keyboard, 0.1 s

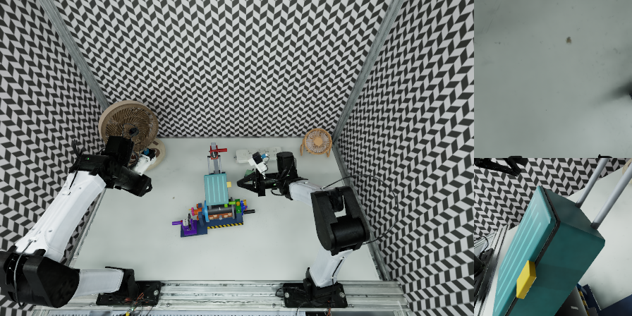R 6 690 445, -99 14 -1, 6 47 88, 0. L -330 647 410, 6 93 35, 91 9 -40, 38. Camera 871, -1 77 64, 100 1 0

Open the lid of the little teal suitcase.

L> a4 f6 s6 l1
